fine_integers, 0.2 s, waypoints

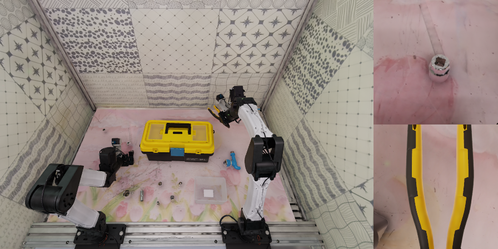R 498 -254 168, 46 18 -87, 45 -89 6, 29. L 367 282 44, 85 -1 -53, 1 -100 3, 92. Camera -140 -52 873, 65 -1 -76, 0 -100 0
49756,-25392,16817,-28927,-7163,-7725,2898,36670,28205,4381,27308,298,15046,9239

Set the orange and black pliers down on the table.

51231,-27234,17619,-28702,-6537,-9898,0,36676,28207,4392,27306,297,15053,9240
